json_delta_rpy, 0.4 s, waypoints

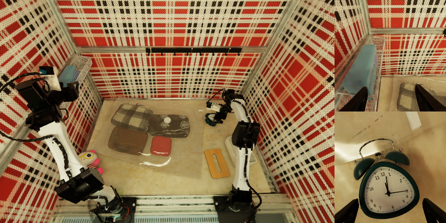R 526 -317 67, 18 22 -96, 89 -45 6, 91. L 402 480 477, 98 1 -20, 2 -100 3, 67. Camera -107 53 912, 63 -2 -78, -1 -100 1

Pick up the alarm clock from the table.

{"right": {"position": {"x": 3.6, "y": 6.1, "z": -22.6}, "rotation": {"roll": -0.5, "pitch": 1.6, "yaw": -0.5}, "grip": 1.00}, "left": {"position": {"x": -22.7, "y": -55.6, "z": 2.9}, "rotation": {"roll": -5.1, "pitch": -0.7, "yaw": 1.8}, "grip": 0.74}}
